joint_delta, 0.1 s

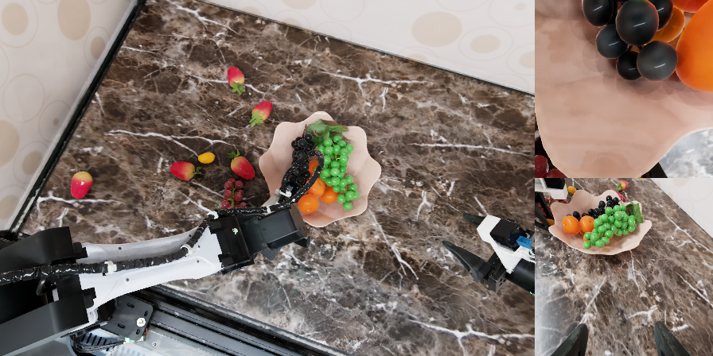R joints -20 94 62 -47 -57 -87, 340 -280 151, 39 75 -53, 92 -37 14, 57. L joints -49 103 54 -19 -13 -30, 268 43 23, 41 -13 -90, -31 -95 0, 25. Camera 156 14 748, 27 9 -96, 33 -94 0

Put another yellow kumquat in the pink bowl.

L487422529399495488497
